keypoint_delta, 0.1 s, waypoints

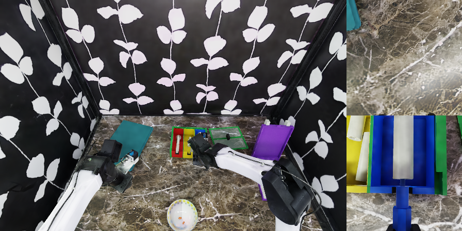R 132 763 447, 3 86 51, 100 0 -6, 14. L -201 683 291, 13 97 21, 87 -1 -50, 36. Camera 836, -1 72 70, 100 1 0

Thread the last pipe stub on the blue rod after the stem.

R499507501512500499485501501 L500500500503500498496500503
